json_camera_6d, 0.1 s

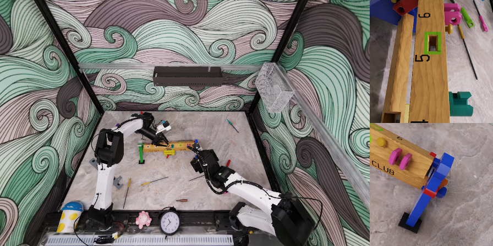R 88 175 850, -15 -22 96, 87 -50 2, 87. L -101 124 935, 82 54 21, 5 30 -95, 26. Camera 896, 1 -65 -76
{"right": {"position": [0.088, 0.175, 0.850], "rotation": [-0.478, -0.837, -0.268, 0.865, -0.501, 0.022], "gripper": 0.087}, "left": {"position": [-0.101, 0.124, 0.935], "rotation": [0.575, -0.790, -0.214, 0.052, 0.297, -0.954], "gripper": 0.026}}

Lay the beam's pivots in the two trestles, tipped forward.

{"right": {"position": [0.088, 0.175, 0.850], "rotation": [-0.478, -0.837, -0.268, 0.865, -0.501, 0.021], "gripper": 0.087}, "left": {"position": [-0.092, 0.124, 0.935], "rotation": [0.573, -0.791, -0.215, 0.050, 0.296, -0.954], "gripper": 0.000}}
